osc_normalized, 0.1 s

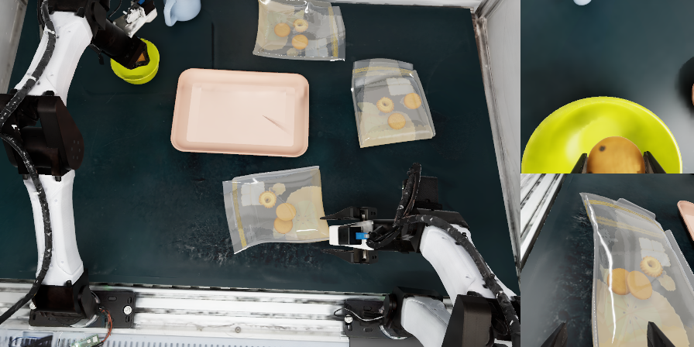R 151 -168 73, 8 87 -48, 98 3 21, 56. L 546 254 65, 27 -24 -93, -57 -82 5, 39. Camera -23 -38 918, 33 1 -94, 3 -100 0

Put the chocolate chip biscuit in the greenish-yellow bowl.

[0.000, 0.000, 0.000, 0.000, 0.000, 0.000, -0.20, -0.005, 0.000, -0.068, 0.000, 0.000, 0.000, 0.25]
